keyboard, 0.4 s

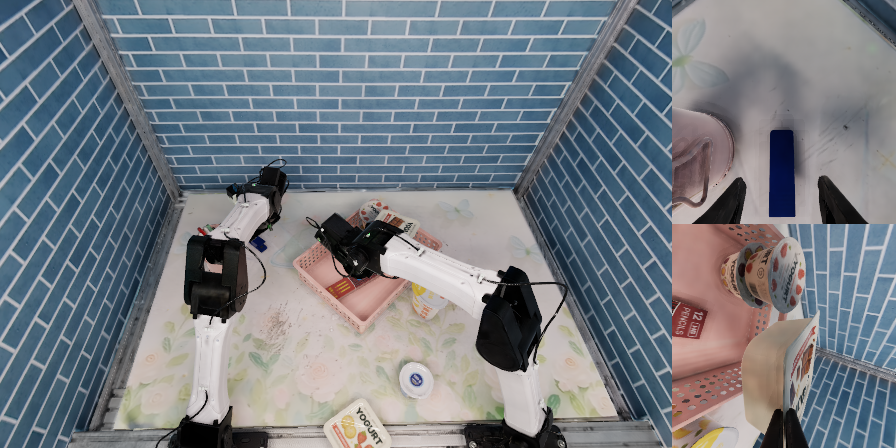R 127 672 517, 43 53 73, 21 -84 50, 3. L -230 794 647, -42 83 36, 66 1 75, 54. Camera 874, 1 77 64, 100 -1 0

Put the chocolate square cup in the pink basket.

R> d16 f11 w19 i1 e7 x3 L> x1
